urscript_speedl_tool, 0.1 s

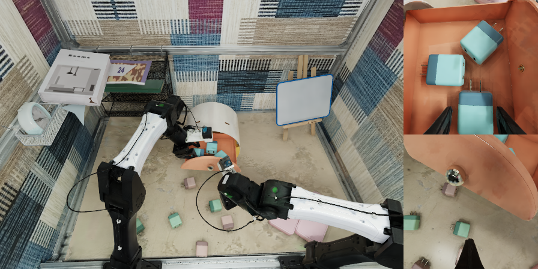R 84 689 336, -30 73 62, 89 -1 45, 0. L -18 677 471, 57 82 -4, -9 2 -100, 53. Camera 885, 0 77 63, 100 0 0

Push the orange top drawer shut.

speedl(in_tool([0.000, 0.000, 0.000, 0.00, 0.00, 0.00]), a=5) # right
rq_move(255) # right
speedl(in_tool([0.027, 0.008, -0.065, -0.06, -0.02, -0.04]), a=5) # left
rq_move(105) # left
